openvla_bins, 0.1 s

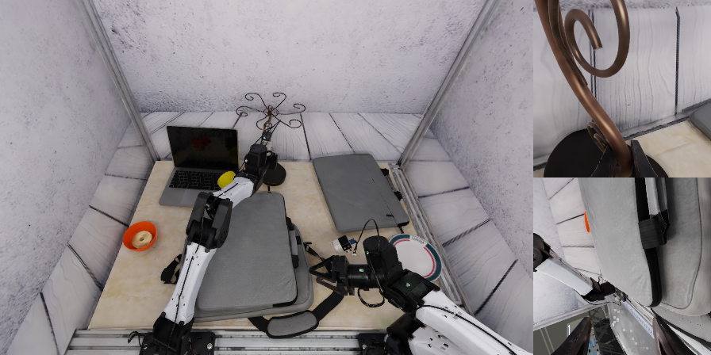R 143 272 726, -87 16 46, 44 68 59, 53. L 15 -114 1072, 30 -55 78, 95 24 -20, 10. Camera 876, 1 -66 -75

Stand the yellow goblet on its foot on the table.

128 128 128 128 128 128 149 128 128 128 128 128 128 0
